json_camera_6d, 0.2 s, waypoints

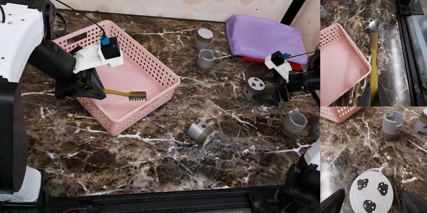R 312 -64 999, -87 8 48, 29 -70 65, 86. L -128 -30 662, 57 45 69, 14 77 -62, 10. Camera 703, 19 -63 -76
{"right": {"position": [0.312, -0.064, 0.999], "rotation": [-0.387, -0.708, -0.590, 0.292, -0.702, 0.650], "gripper": 0.086}, "left": {"position": [-0.128, -0.030, 0.662], "rotation": [0.812, -0.448, -0.375, 0.142, 0.774, -0.617], "gripper": 0.010}}

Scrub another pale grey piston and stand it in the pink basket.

{"right": {"position": [0.300, -0.054, 1.015], "rotation": [-0.384, -0.715, -0.584, 0.294, -0.694, 0.657], "gripper": 0.086}, "left": {"position": [-0.126, -0.030, 0.661], "rotation": [0.814, -0.443, -0.375, 0.138, 0.776, -0.616], "gripper": 0.000}}
